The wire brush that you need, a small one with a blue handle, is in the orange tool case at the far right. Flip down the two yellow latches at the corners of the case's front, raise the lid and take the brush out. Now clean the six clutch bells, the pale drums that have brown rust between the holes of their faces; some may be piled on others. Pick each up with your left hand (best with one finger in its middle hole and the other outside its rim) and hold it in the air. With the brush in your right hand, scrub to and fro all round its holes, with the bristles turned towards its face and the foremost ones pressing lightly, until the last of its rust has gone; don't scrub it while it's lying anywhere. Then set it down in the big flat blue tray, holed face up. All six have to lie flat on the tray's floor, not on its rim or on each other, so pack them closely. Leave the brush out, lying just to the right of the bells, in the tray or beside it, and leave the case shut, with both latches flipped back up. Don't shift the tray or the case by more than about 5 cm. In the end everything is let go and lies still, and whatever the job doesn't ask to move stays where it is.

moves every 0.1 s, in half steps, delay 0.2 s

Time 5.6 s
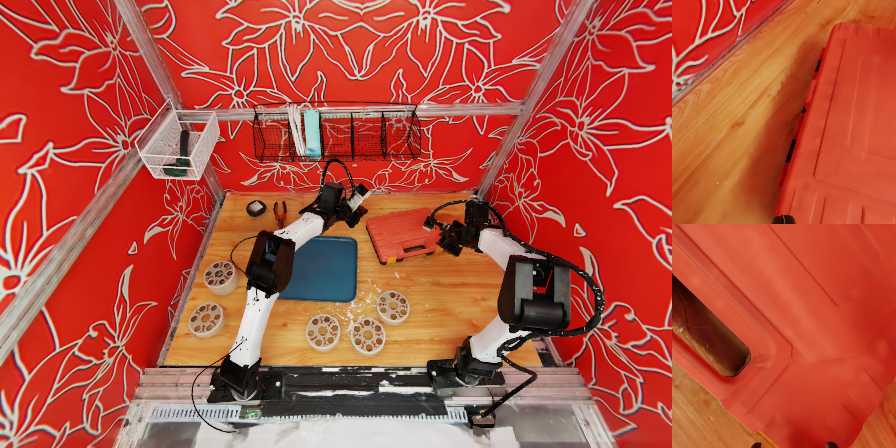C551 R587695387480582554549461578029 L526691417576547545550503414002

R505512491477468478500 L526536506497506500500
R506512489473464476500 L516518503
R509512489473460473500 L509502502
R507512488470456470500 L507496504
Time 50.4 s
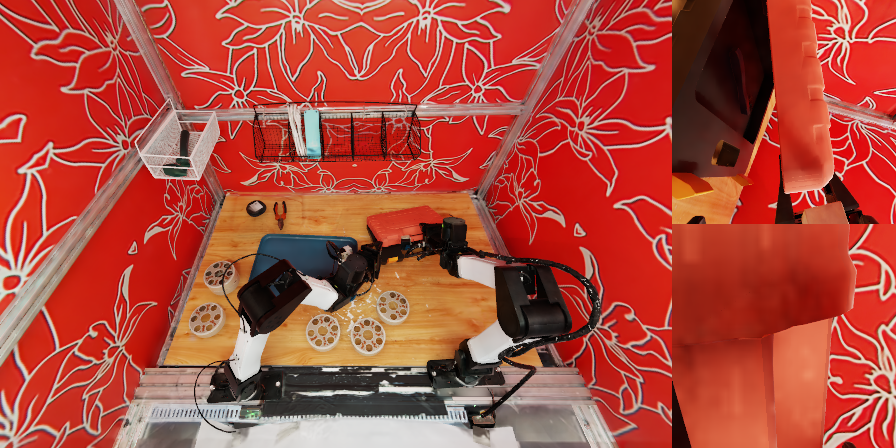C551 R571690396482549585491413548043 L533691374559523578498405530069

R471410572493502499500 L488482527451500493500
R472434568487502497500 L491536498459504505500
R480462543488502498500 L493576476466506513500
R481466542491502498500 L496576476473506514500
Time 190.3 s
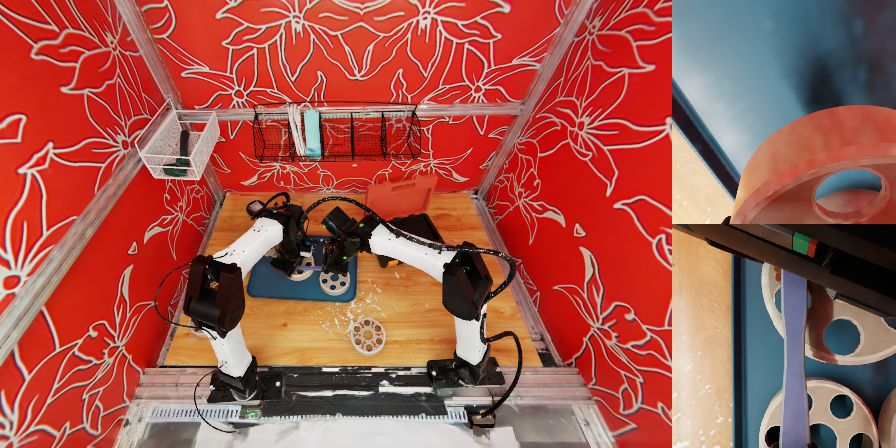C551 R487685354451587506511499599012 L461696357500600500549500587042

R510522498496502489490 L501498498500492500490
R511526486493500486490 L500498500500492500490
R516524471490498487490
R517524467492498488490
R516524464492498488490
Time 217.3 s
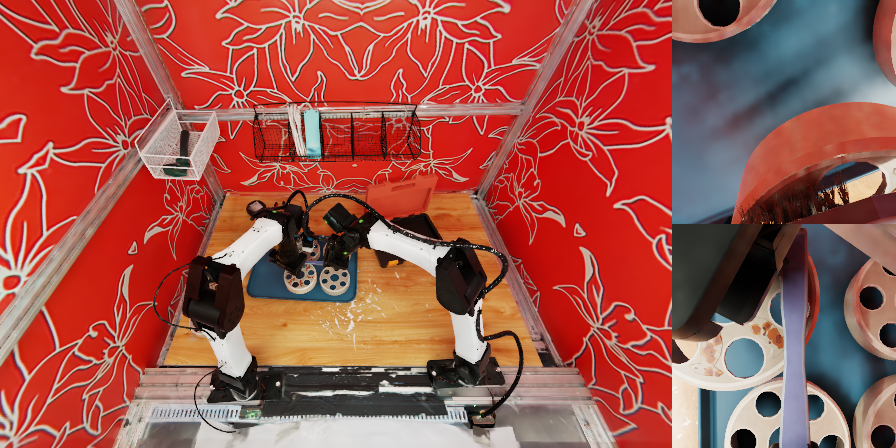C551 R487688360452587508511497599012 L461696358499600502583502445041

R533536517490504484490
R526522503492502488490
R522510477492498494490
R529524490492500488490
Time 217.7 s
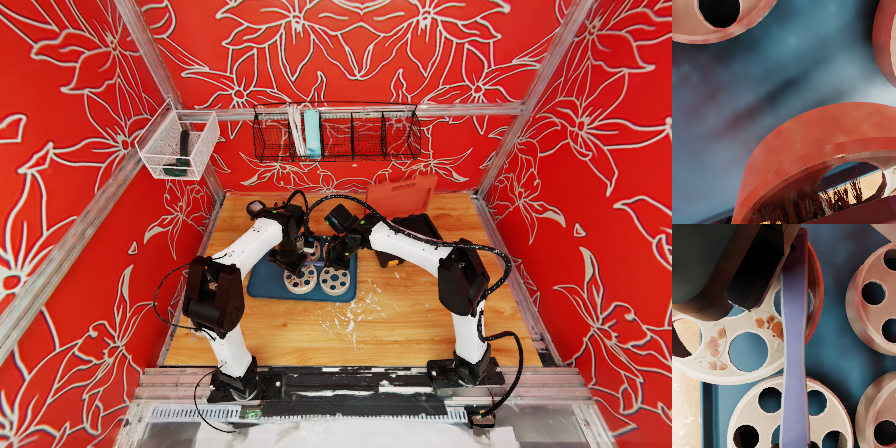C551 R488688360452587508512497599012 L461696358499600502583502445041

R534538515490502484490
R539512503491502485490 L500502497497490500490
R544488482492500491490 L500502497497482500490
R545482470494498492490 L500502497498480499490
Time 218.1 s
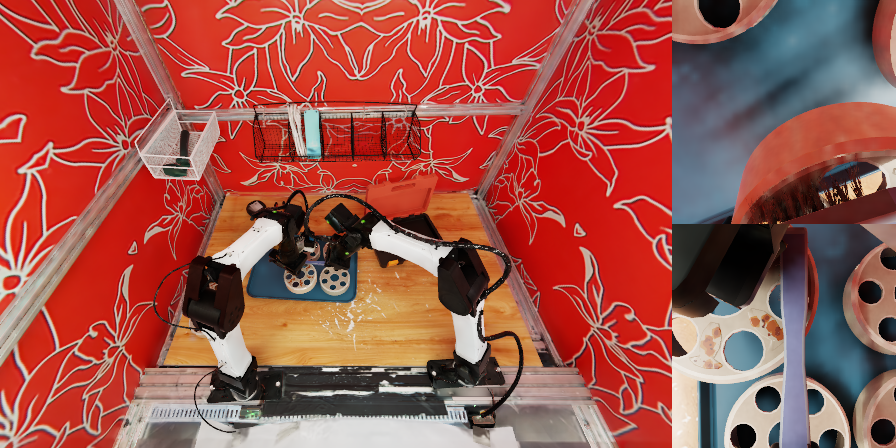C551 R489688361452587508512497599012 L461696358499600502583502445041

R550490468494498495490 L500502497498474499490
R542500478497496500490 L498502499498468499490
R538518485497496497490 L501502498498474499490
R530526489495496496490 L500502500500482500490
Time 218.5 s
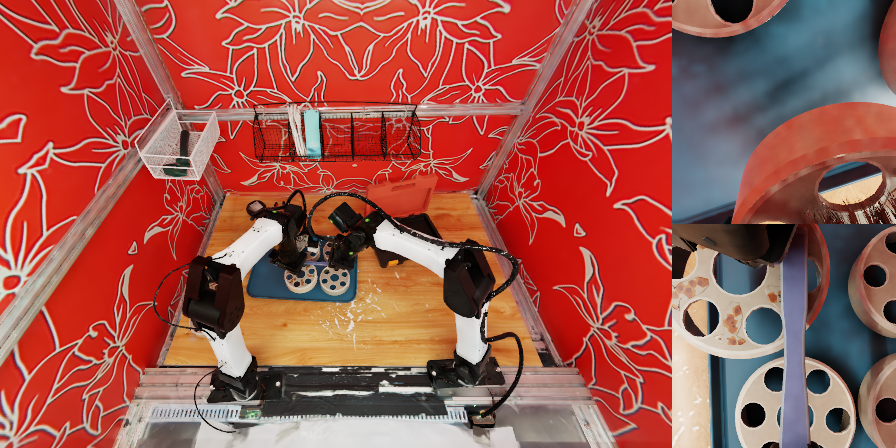C551 R494687358453588507513499599012 L461696358499600501589501454041

R531522500496498492490 L500502500500490500490
R543526507495502488490
R545524511495502488490
R545524514493502489490
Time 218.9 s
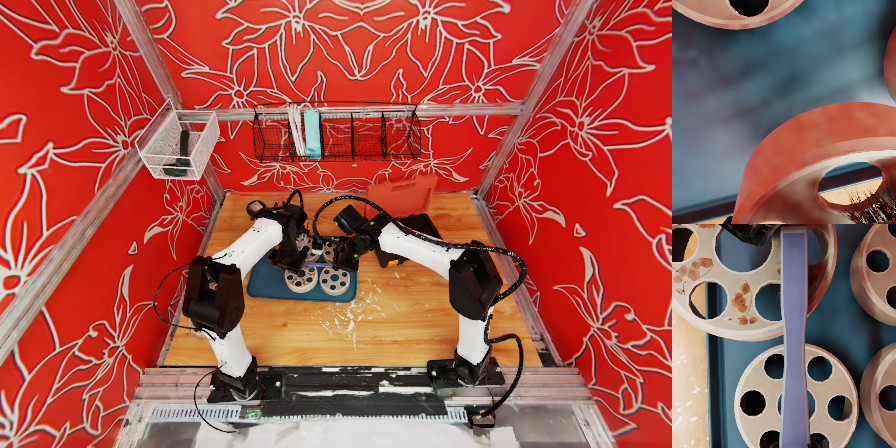C551 R495688358453588508513498599012 L461696358499600501592501460041

R527516496494498492490
R508510478494494498490
R520516485494496492490
R537524499492500488490
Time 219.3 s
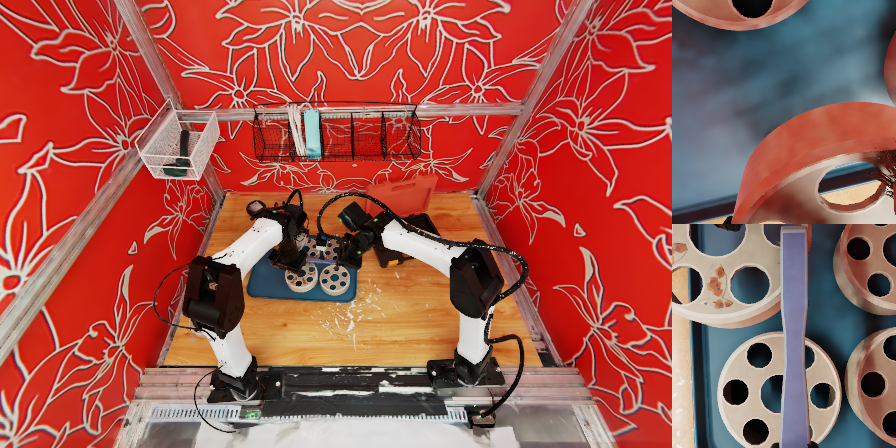C551 R498688361453588509514497599012 L461696358499600502592501462041

R525516489494498492490
R509508474493494496490
R524516483492498491490
R544524500490502487490
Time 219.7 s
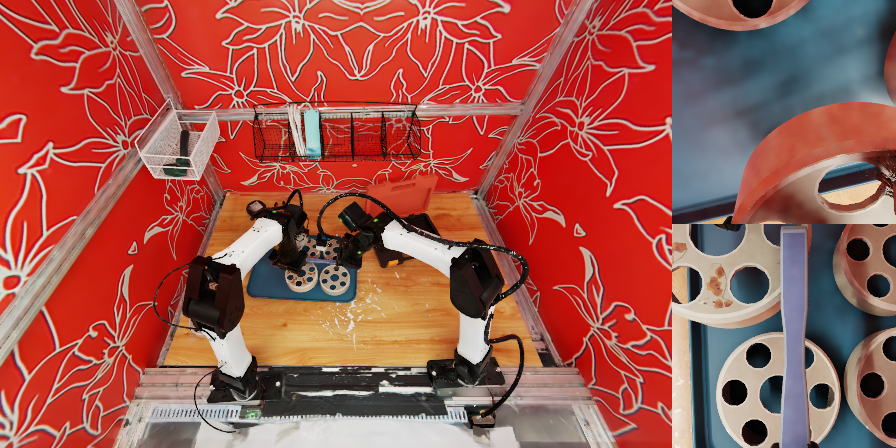C551 R498688361453588509514497599012 L461696358499600501592501462041

R543522499490502487490
R534512484492500488490 L500500500500492500490
R526504472492498491490 L500500500500486500490
R519496464492498491490 L500500500500482500490
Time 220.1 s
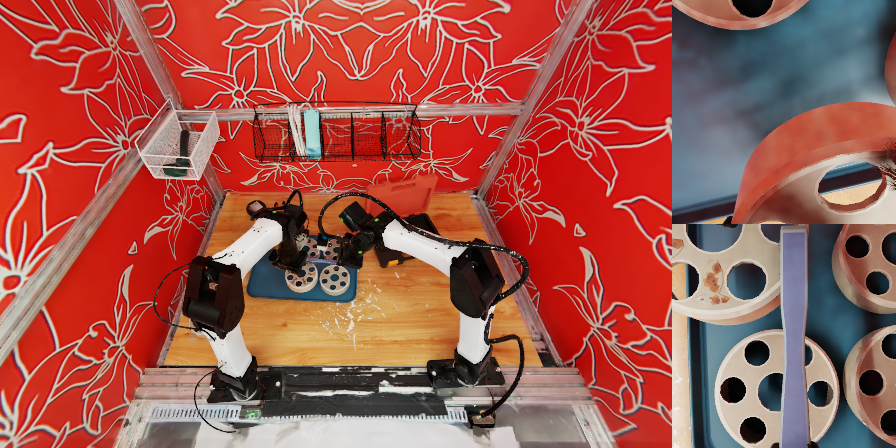C551 R498688361453588509514498599012 L461696358499600501592501462041

R519492461494498492490 L500500500500482500490
R513490462494498495490 L500500500500484500490
R510488466495498496490 L500500500500486500490
R510486472 L498500499500486500490
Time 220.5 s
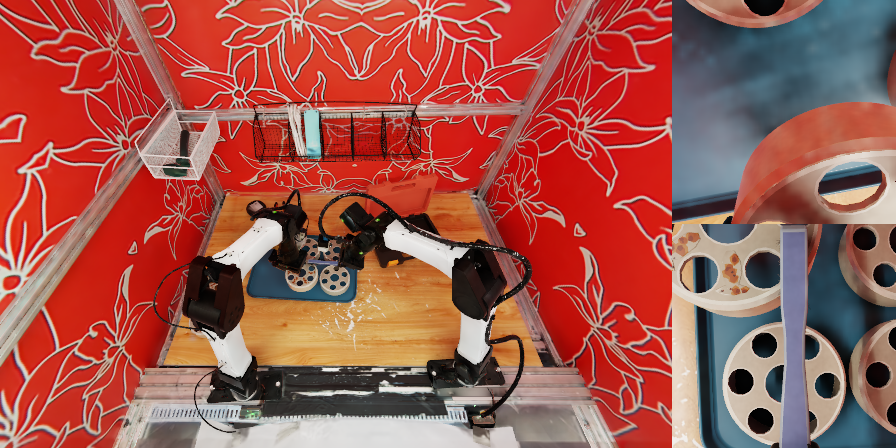C551 R499688358454589508513498599012 L461696358499600501595501469041

R512492479 L500500500500490500490
R512500482496500499490 L500500500500480500490
R513508485496498502490 L500500500500468500490
R513510485 L498500499498466499490
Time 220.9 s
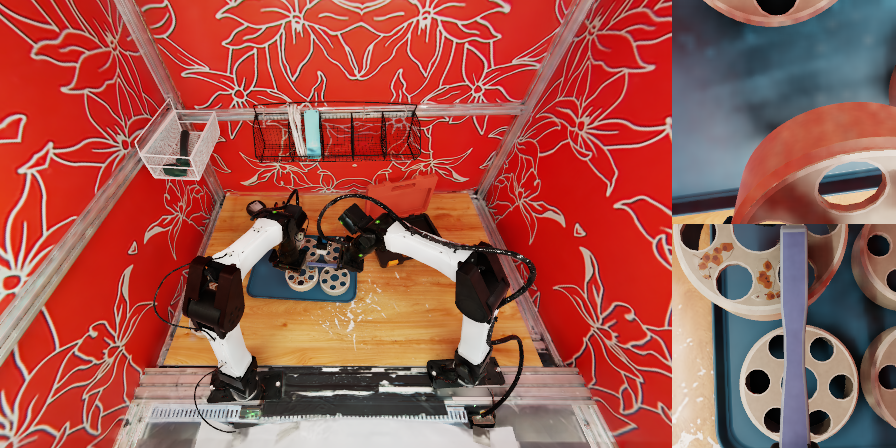C551 R499686356454588507512498599012 L461696358499600501597501475041

R506502489 L497500500500476500490
R506496492 L500500500500486500490
R506496492 L500500500500492500490
R508496491
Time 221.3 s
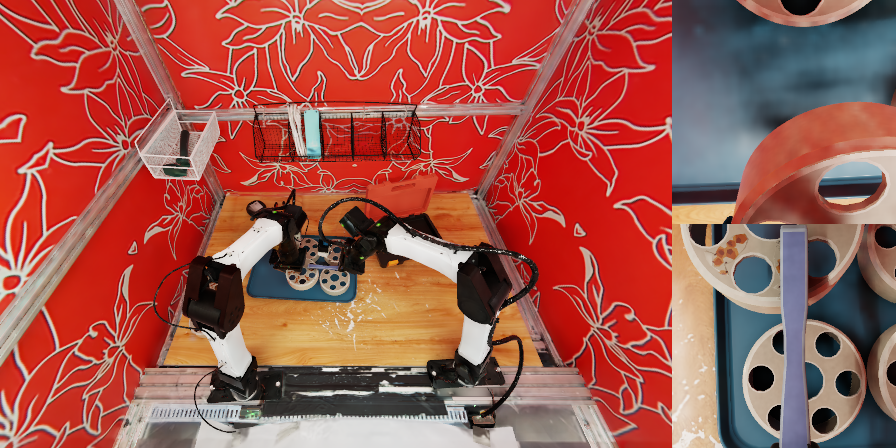C551 R499688356454588507512498599012 L461696358499600501599501487041

R508496491
R506496492
R505496494
R504498495
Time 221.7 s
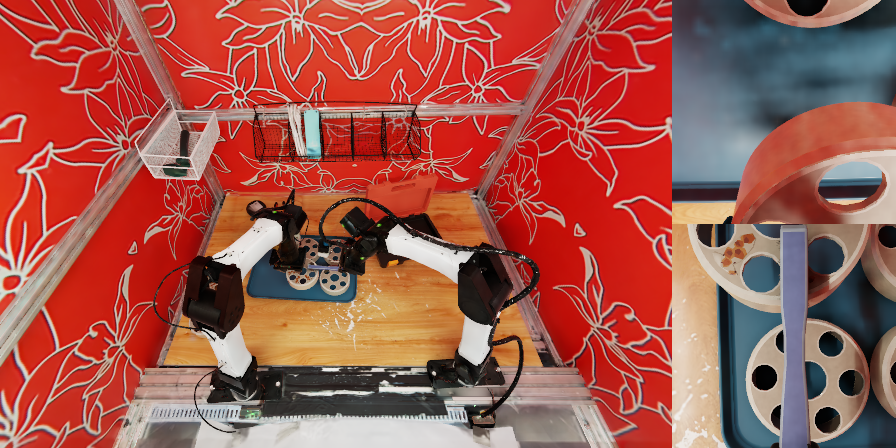C551 R500688355453588506512499599012 L461696358499600501599501490041

R504500495
R503502497
R504502498
hold
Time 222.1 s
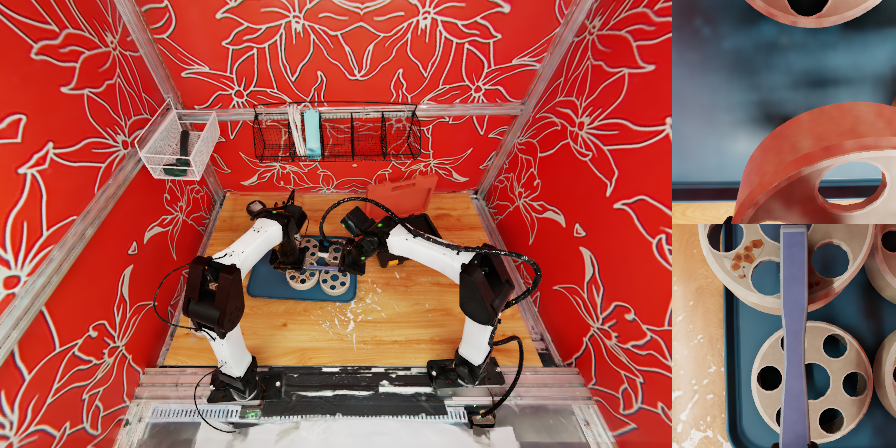C551 R499687354453588505511500599012 L461696358499600501599501490041

hold
hold
hold
R505506507499502492490 L500500500500496500490
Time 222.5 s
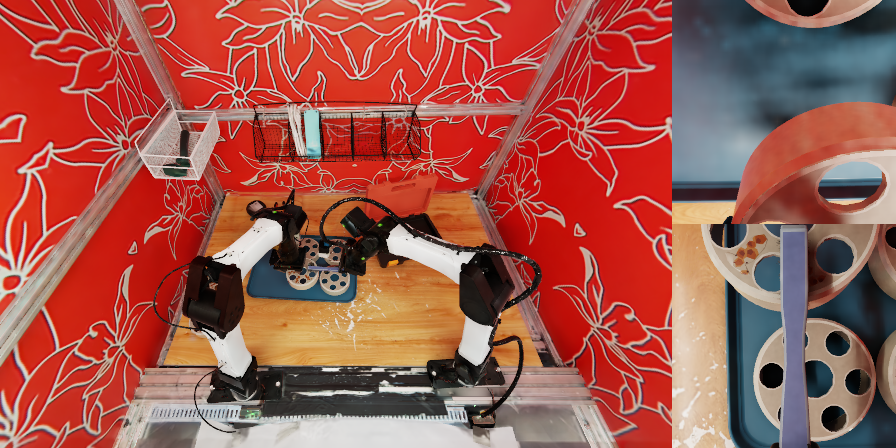C551 R500687354453588505511500599012 L461696358499600501599501490041

R512512510498504483490 L500500500500488500490
R523516513498506480490 L500500500500490500490
R530520517500506482490 L500500500500492500490
R533526517500506484490
R530524517499504489490
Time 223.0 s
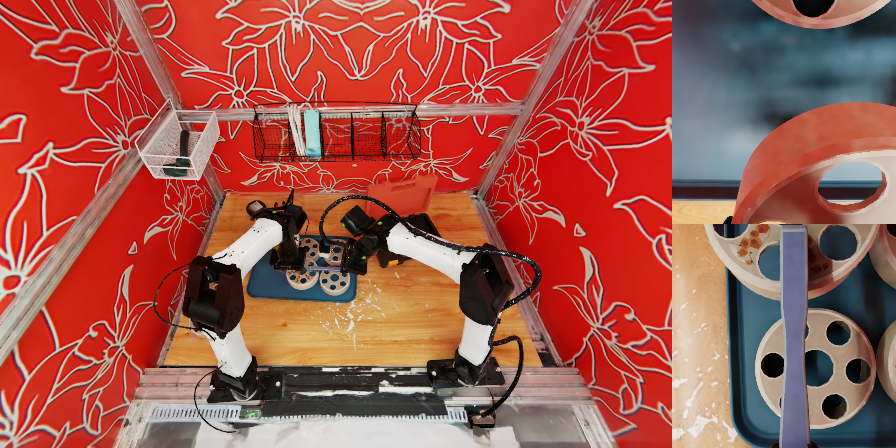C551 R502687354457590505512501599012 L461696358499600501600501493041

R507516511499502494490
R485510506501500498490
R500516503499500494490
R522522508498504490490
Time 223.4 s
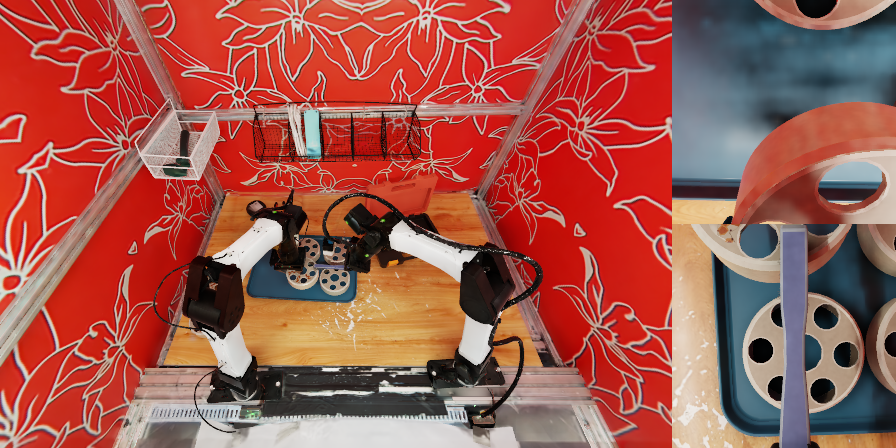C551 R504687355458591505513500599012 L461696358499600501600501495041

R505516507499502494490
R486510501501498498490
R504516501499502494490
R525524505496504489490
R504506493499504492490 L500500500500486500490
R478490477499502494490 L500500500500472500490
R469484475 L500500500500470500490
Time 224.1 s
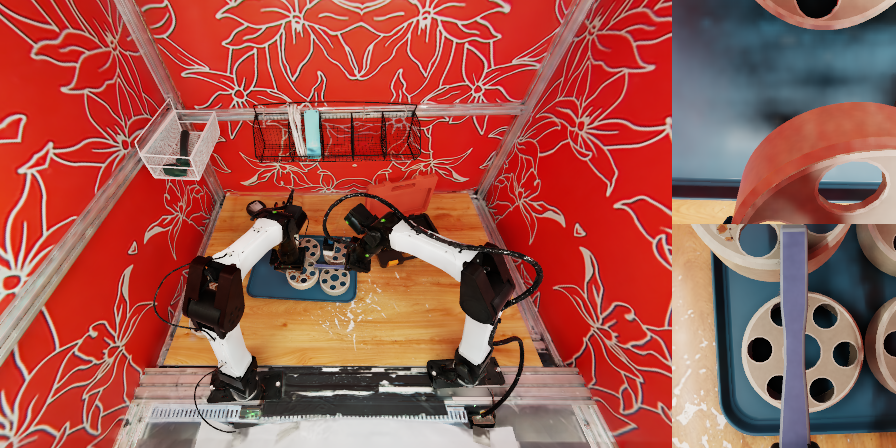C551 R504687356458591505513500599012 L461696357499600501600501496041

R467490480501500498490 L499500502500460500490
R468500497505502504490 L499500502500454500490
R486516514502504501490 L499500502500450500490
R495524519501506498490 L500500503500450500490
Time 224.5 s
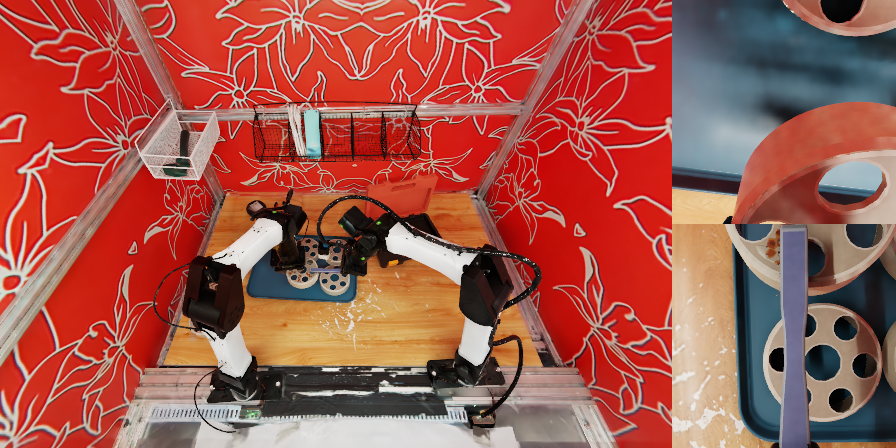C551 R501686352459591504511500599012 L461696357499600501599501513041

R512532507496504492490 L499500502500464500490
R525538495495504488490 L499500502500478500490
R530534491495504488490 L500500503500490500490
R533526491496504492490
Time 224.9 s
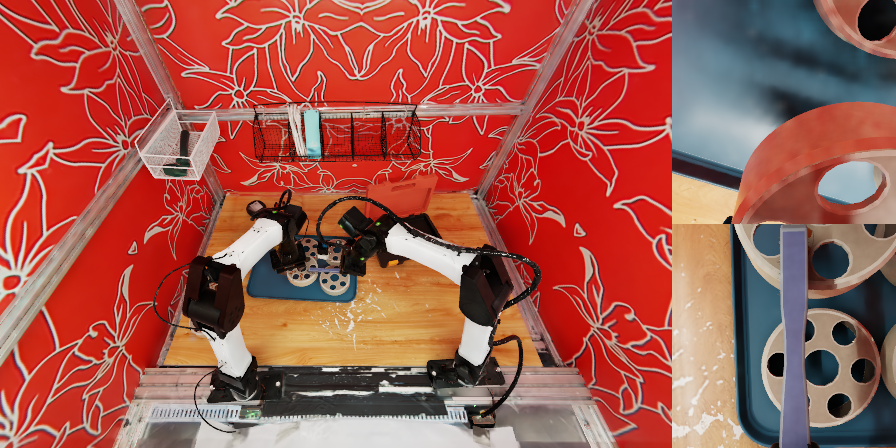C551 R501686352458591504511500599012 L461696357499600501595501531041

R517504501501504496490
R499484514503502503490
R481494523
R469502529
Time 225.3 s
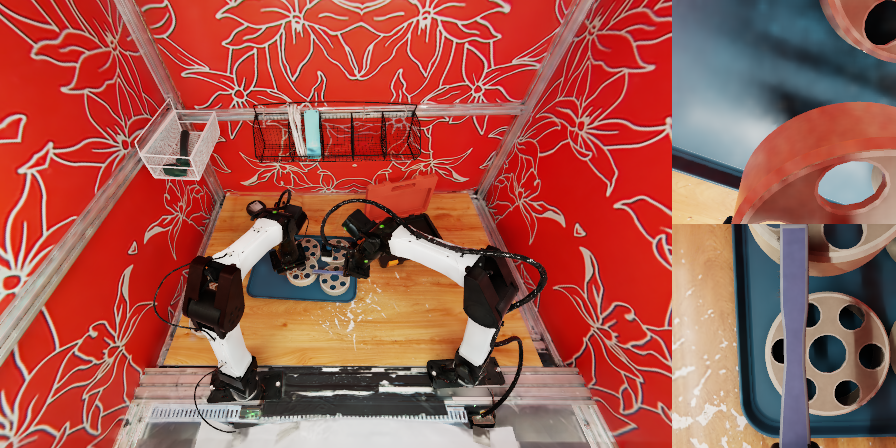C551 R503688351458591504512501599012 L461696357499600501594501534041

R488520518499502494490
R509538505494502485490
R522534495495502488490
R529526493496502489490
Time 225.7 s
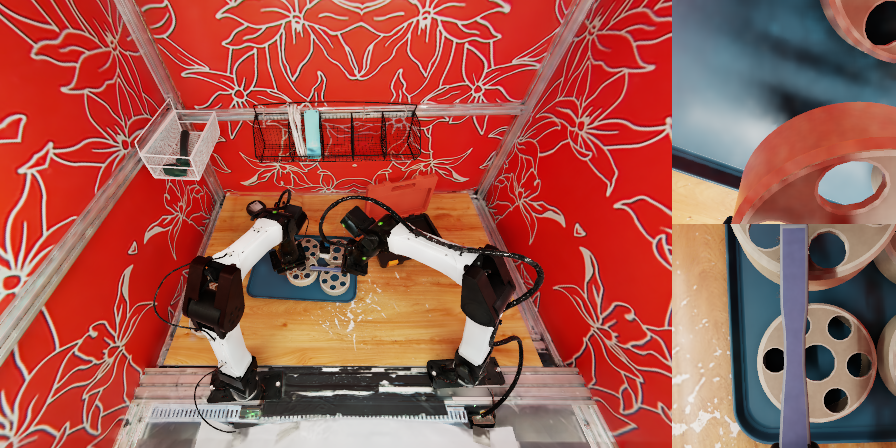C551 R502686353458590505512500599012 L461696357499600501594501534041

R509516502501502496490
R490500510504502501490
R506508499501502496490 L502496501
R527518489498504490490 L502496501
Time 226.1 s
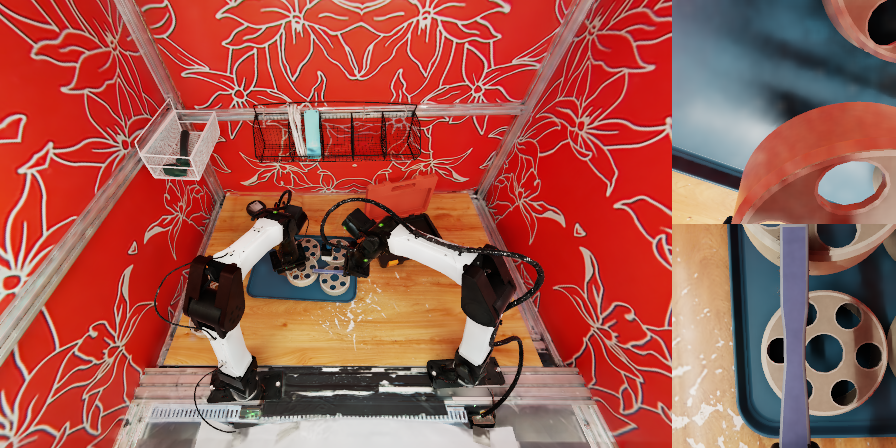C551 R503688352459591504512502599012 L460697357499600500594501534041

R503502484498504490490 L502496501501488498490
R472486480499504492490 L500496503501478498490
R447472485499504494490 L500496503501470498490
R449478489 L500498500500474500490
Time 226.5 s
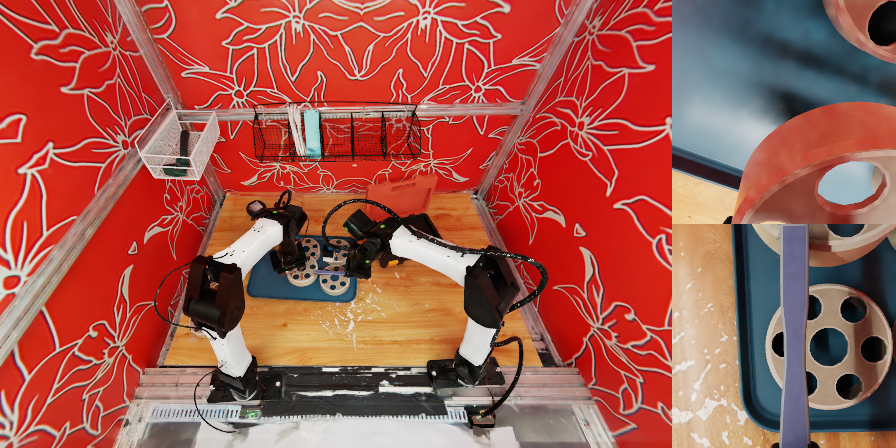C551 R504688350460591503512502599012 L461696357499600500593501536041

R456498500500506497490 L498500499500466500490
R465518505499506494490 L500500497500456500490
R461524509499506494490 L498500496500448500490
R454520512 L497502497500442500490
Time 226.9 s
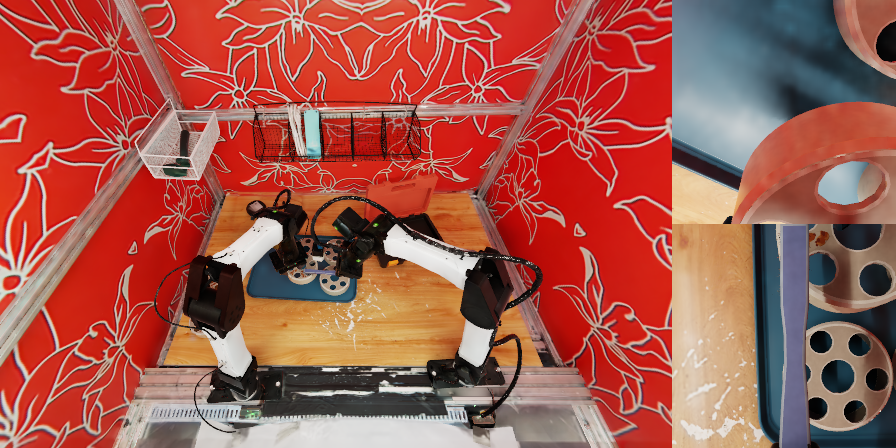C551 R497682348458591504511501599012 L461696358499600501586500551041

R458514520503504500490 L497502497500442500490
R461512525 L497502497500448500490
R467512527 L497502497500456500490
R470514527 L497502497500462500490
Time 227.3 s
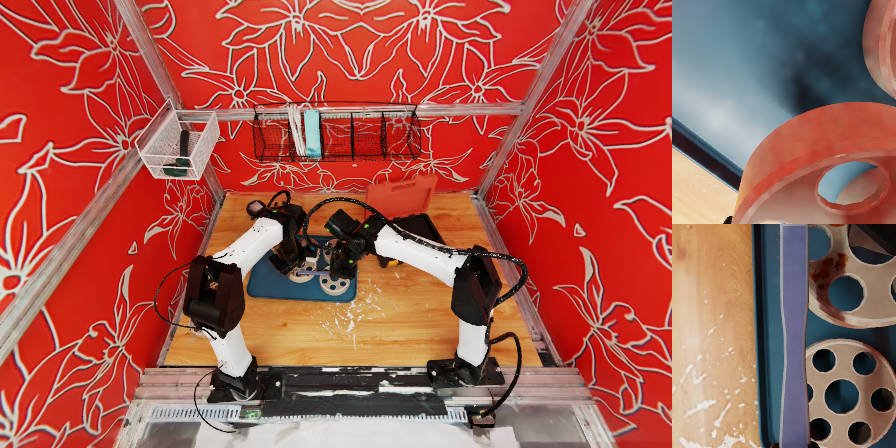C551 R492684349459591504511501599012 L461696357500600500570500571041

R476516527503504500490 L497502497500466500490
R478518526 L497502497500468500490
R479520529 L497502497499470502490
R479518529 L497502497499474502490
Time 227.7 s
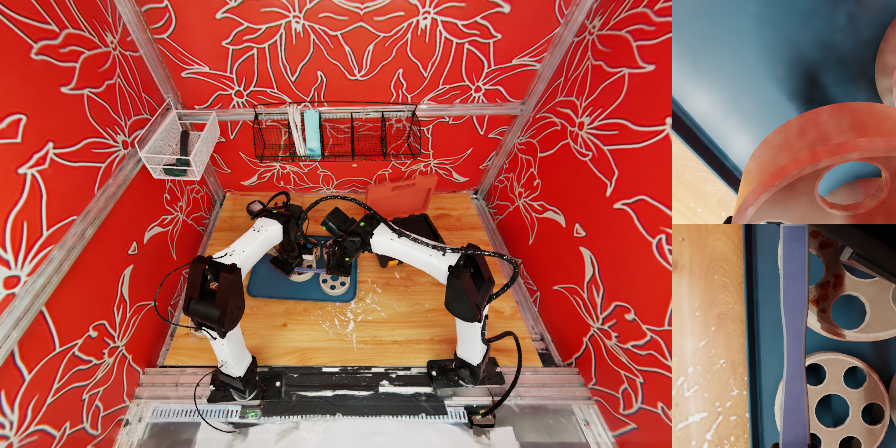C551 R490684351458591504511501599012 L461696357500600500557500582041

R481516523 L497502497499482502490
R483512520 L497502497499490502490
R485510519 L497500497
R485510519 L497500497
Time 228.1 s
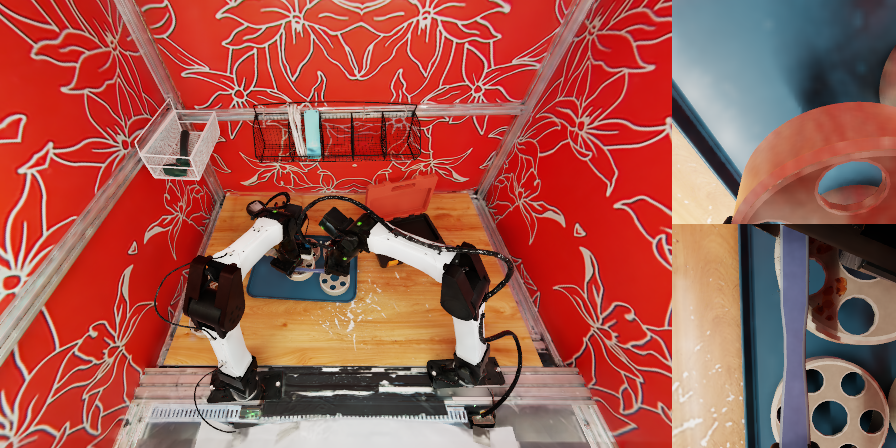C551 R489685351458591504511501599012 L461696357501600500549500587041

R489512517 L497502497
R494508511 L495502496
R498502506 L495502496
R499498504 L497502497
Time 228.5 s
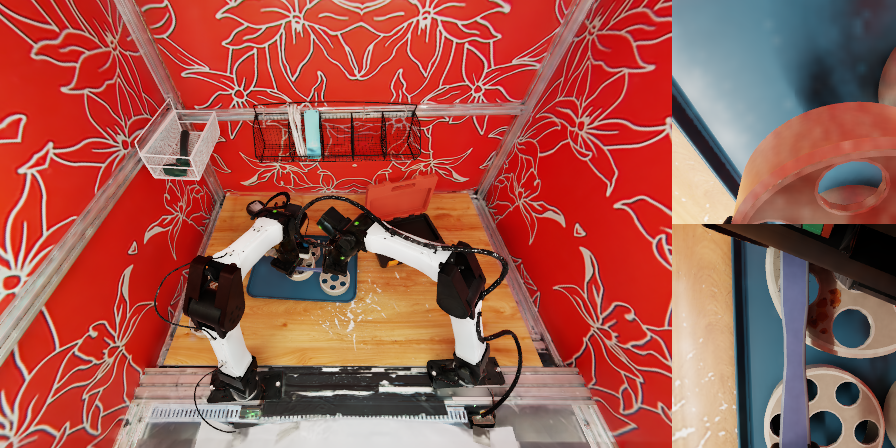C551 R487687353458591504511500599012 L461696357501600500548500588041

L496502499
L496502499
L497502500
hold
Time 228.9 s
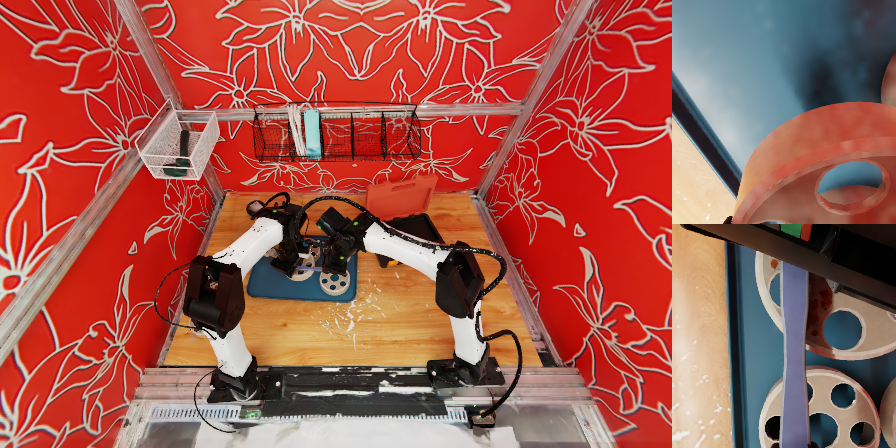C551 R487687354458591506512499599012 L461696357500600500548500588041

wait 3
R507508498499500492490 L498502499502496501490
R513518497497500482490 L498502499500490500490
R513524485494500482490 L498502499500490500490
R515530469490498484490 L500502500500494500490
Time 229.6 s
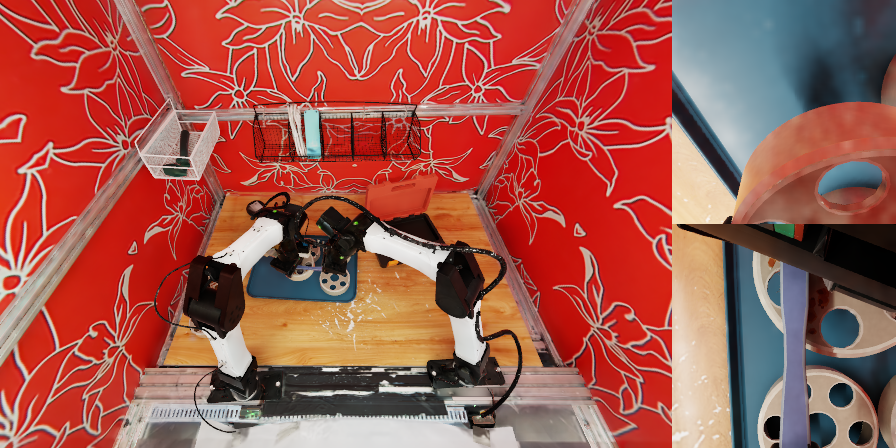C551 R487686355459591507513498599012 L461696357500600500547500588041

R516526462490496487490
R516524459490496487490
R517518483495498491490
R519510505498500493490
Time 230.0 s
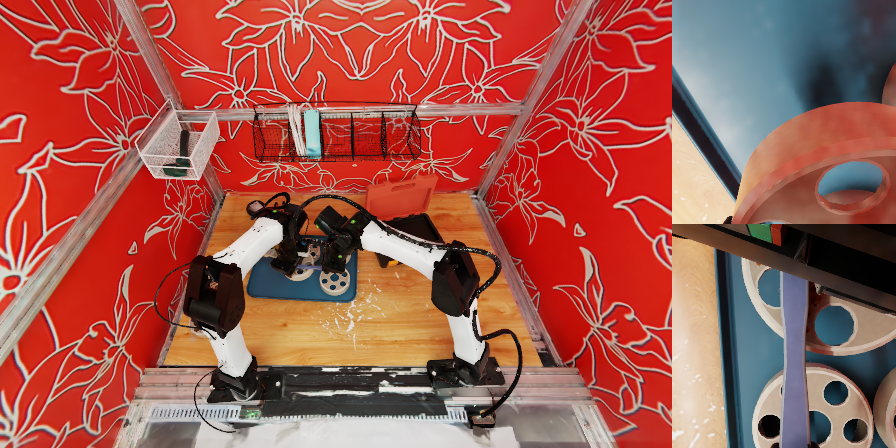C551 R487687355462592506513499599012 L461696357500600500545501589041

R520518482495498491490
R520524454492494488490
R519518474495496491490
R524510502498498493490
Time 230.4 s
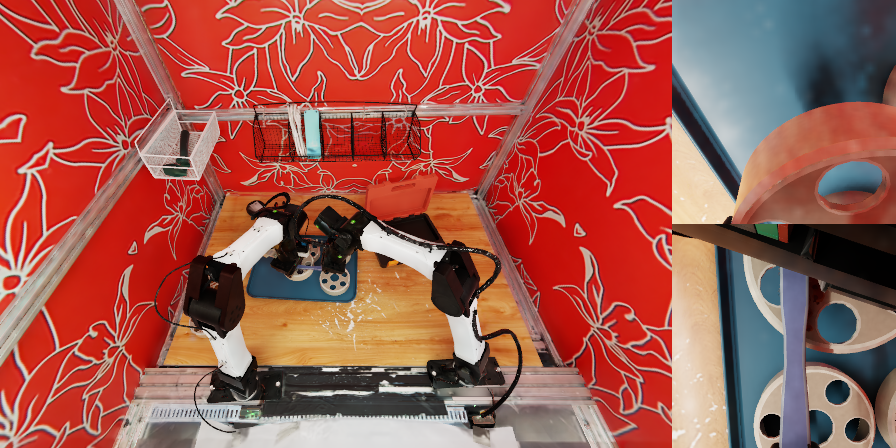C551 R487687355462592506514499599012 L461696357499600500544501590041

R525514479495498491490
R525522448490494487490
R540504458492496488490 L500500497500516500490
R559482473495496491490 L500500497500532500490
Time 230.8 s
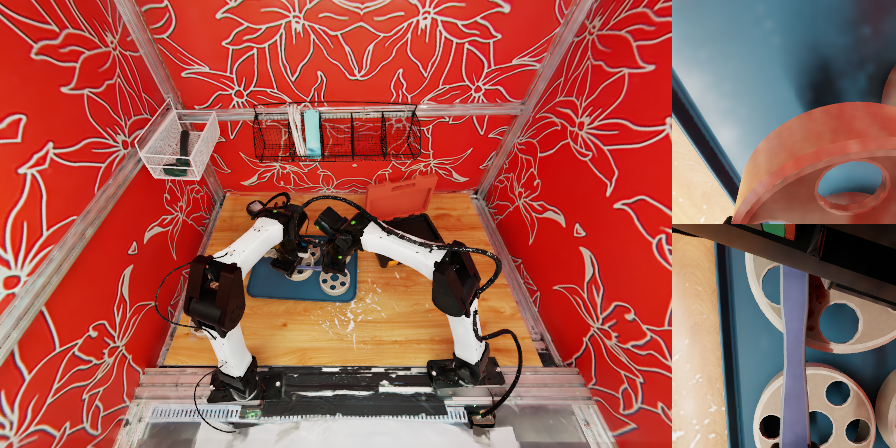C551 R487687355461592507514499599012 L461696357499600500544501590041

R557486487497498495490 L501498498500548500490
R550496499501498498490 L501498498500556500490
R538510498500498497490 L501498498500556500490
R524516483 L501498498500552500490
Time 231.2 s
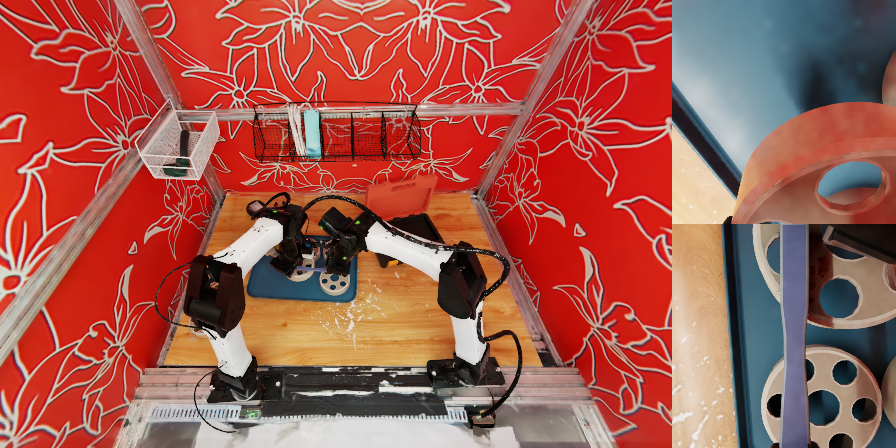C551 R493687354463593506515500599012 L461696357499600500557501582041

R526518472496494492490 L501498496500538500490
R533522463495494488490 L501498493498526499490
R533520463493496486490 L501498493498516499490
R536518462495496488490 L502498494498510499490
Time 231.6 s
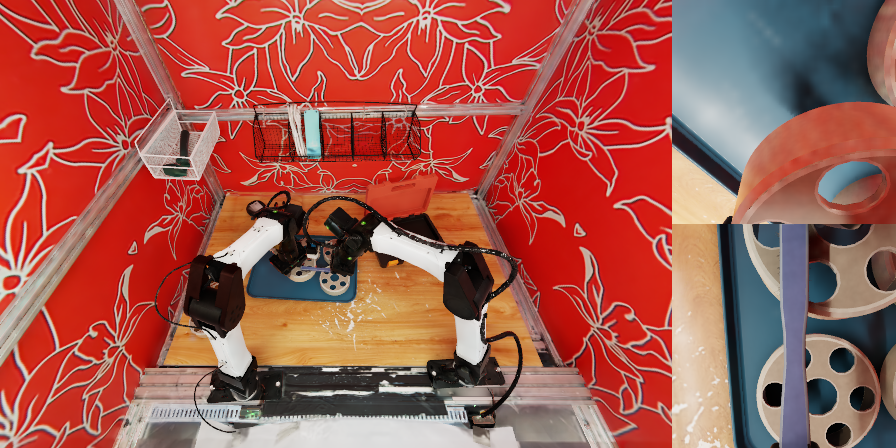C551 R494688353462592505514500599012 L461696358499600501571500570041

R524508483496498492490 L501496496498508499490
R512500502501498496490 L501496496498506499490
R523508485498498490490 L501496496
R533516463493496486490 L501496496
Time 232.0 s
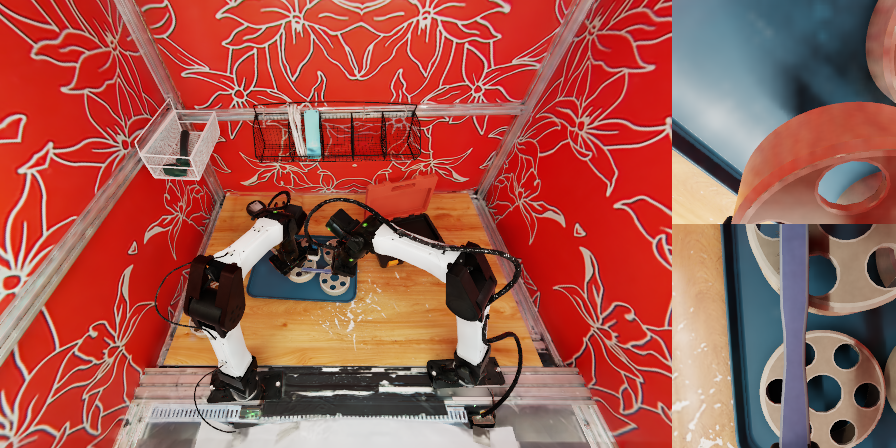C551 R495688353462592506514500599012 L461696358499600500573501568041

R521510478496496492490 L503496497
R513502500498498496490 L501496498
R524510483496496492490 L501496498
R536518460493496486490
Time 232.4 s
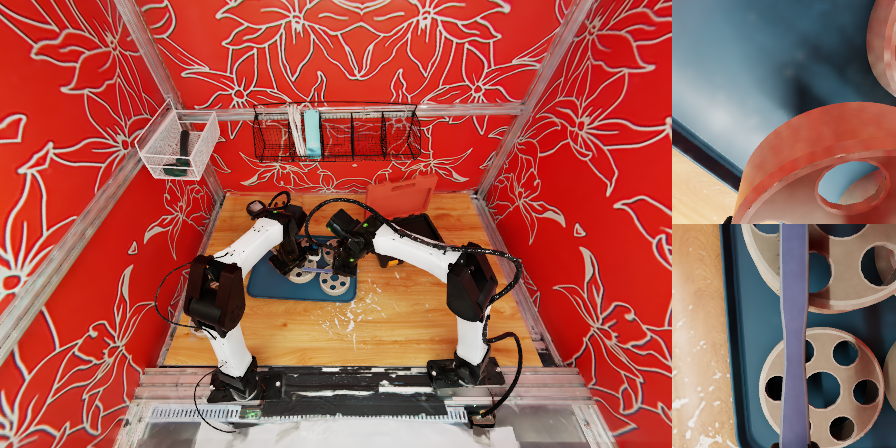C551 R495688353462592506514499599012 L461697357499600500575501567041

R525496476495496493490 L502496501
R515474497500496500490 L500496503
R517470501503496513490 L500496503
R518470500504494524490 L502496504
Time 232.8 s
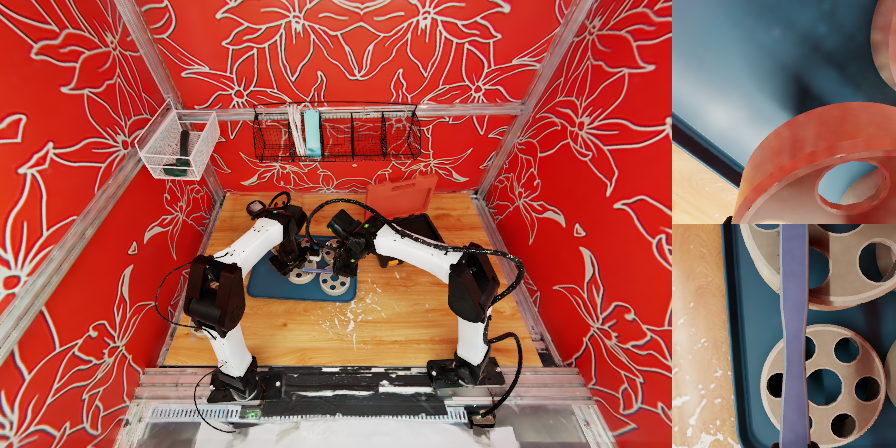C551 R496688352463593506514500599012 L461697357499600499575501567041

R523474491505494532490 L502496504503486500490
R520472485507492539490 L500496503503472500490
R502472507509490546490 L500496503503462500490
R488476527510488547490 L502496504503460500490
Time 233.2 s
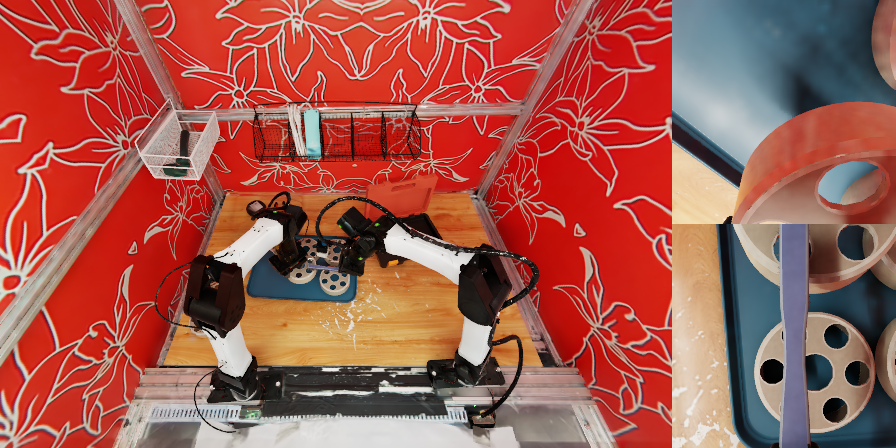C551 R501686353454589507516500599012 L461696357499600499572501569041

R480480540512488546490 L502496504503462500490
R481484523509488533490 L500496503503472500490
R483490512507488526490 L499496504503482500490
R486496507505490522490 L500496503503488500490
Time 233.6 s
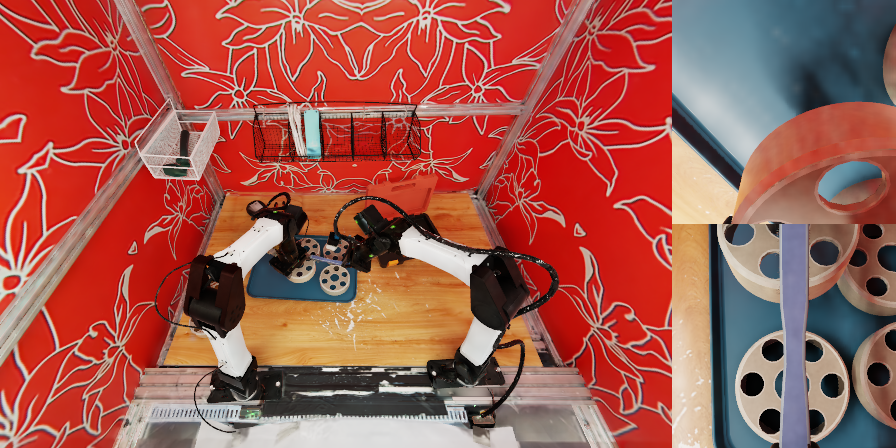C551 R502685359440579510517500599012 L461696357499600499561502579041

R492504506502490520490 L500496503503492500490
R498510506500492516490 L502496504503494500490
R496510507500492516490 L502496504
R496514502500492513490 L500498503
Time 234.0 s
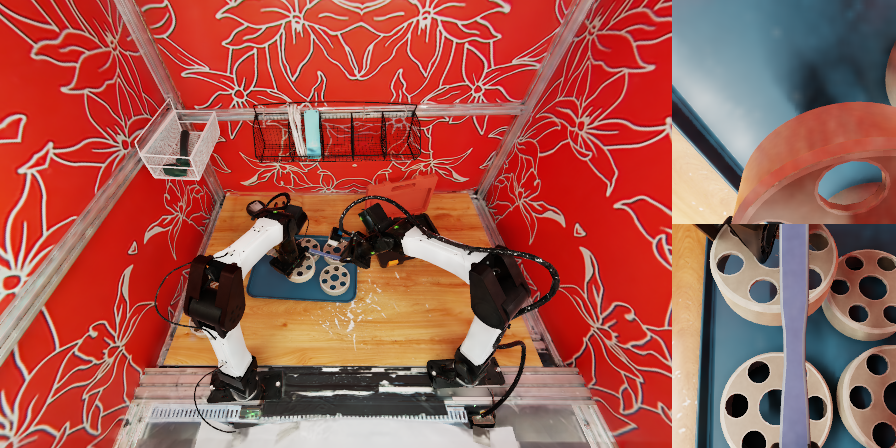C551 R501684362432573512516499599012 L461696357499600499558502582041

R496518502500492513490 L500498503
R497516497500492510490
R497514495498492509490
R498512490498492506490
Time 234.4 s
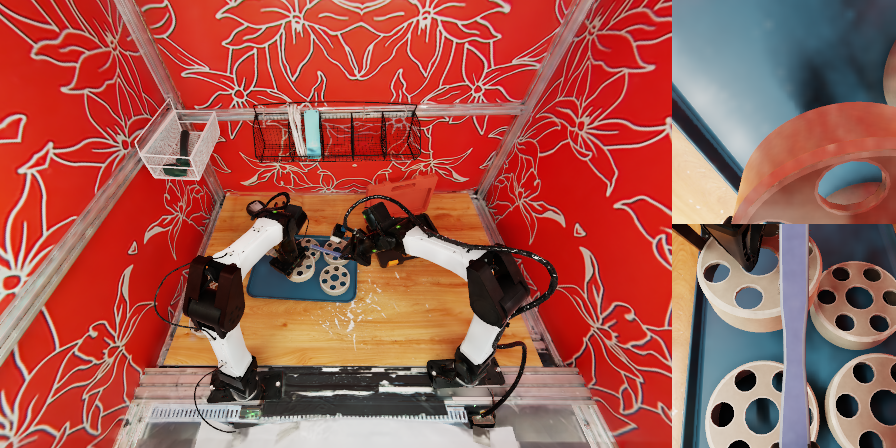C551 R501684365428568513516499599012 L461696357500600500556500583041

R497512487499492504490
R499514486497492503490
R500514484499494502490
R500512487497494500490
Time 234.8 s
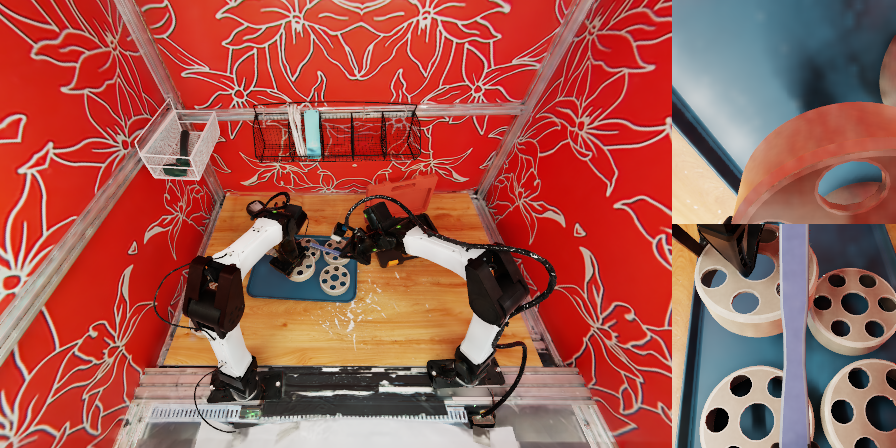C551 R500684365426567512515499599012 L461696357500600500556500583041

R501506493
hold
hold
hold
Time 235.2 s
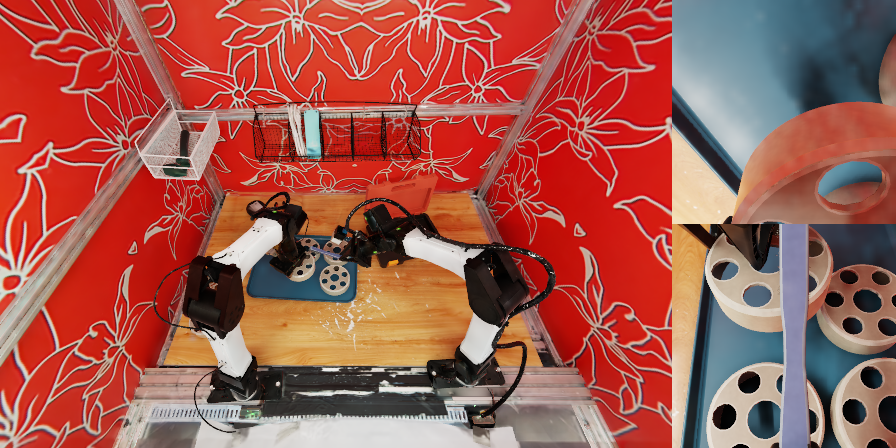C551 R500686364426567510513500599012 L461696357500600500556500583041

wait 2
R500528510498502496490 L498502499499512502490
R498558522499502492490 L498502499499522502490
R497582532499502489490 L498502499499532502490
R500560526502502491490 L498502499500528500490
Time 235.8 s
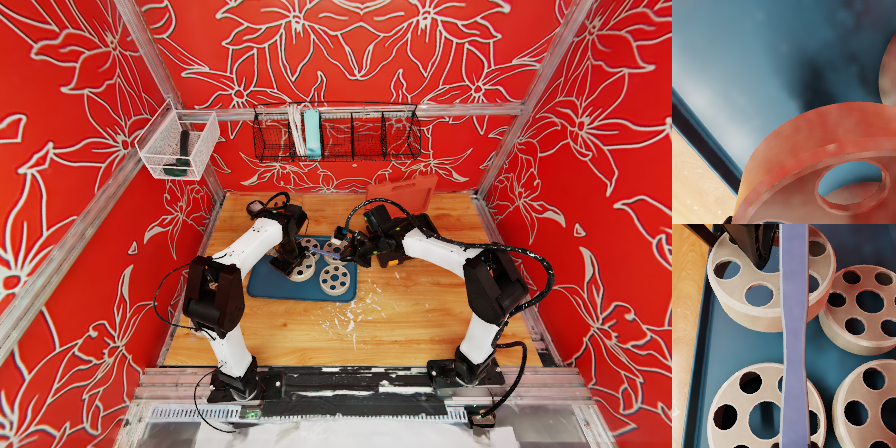C551 R500689364427567508512501599012 L461696357500600500558500581041

R502522520505502488490 L500502500500536500490
R501490514507502485490 L500502500500544500490
R501482508504502480490 L503500500500554500490
R502482504502504478490 L503500500500560500490
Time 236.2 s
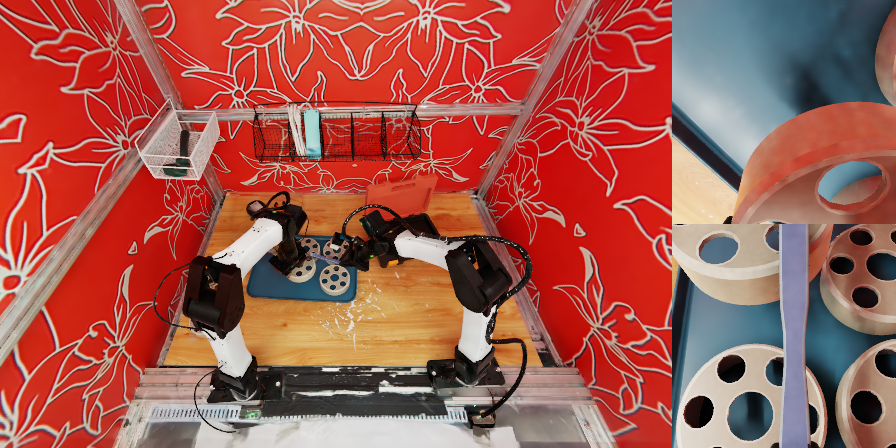C551 R500697367430571507512502599012 L461696357499600500570500572041

R504488493499502476490 L503500500500562500490
R504494483496502473490 L500500500500562500490
R504492480496502473490 L500500500500562500490
R505490481496502473490 L501500498500564500490
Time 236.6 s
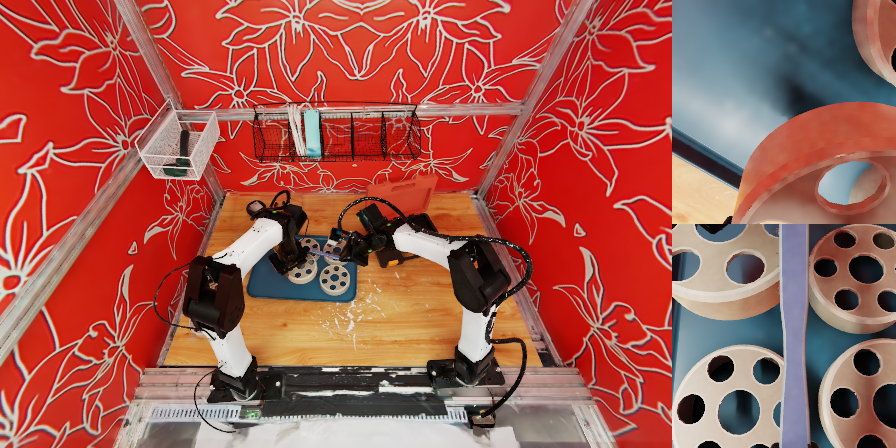C551 R500693368436576508513501599012 L461696357499600501586501550041

R507490479497502472490 L503500500498564499490
R507492479497502472490 L503500500498564499490
R506492477497502472490 L503500500498564499490
R508492475496502473490 L503500500500564500490
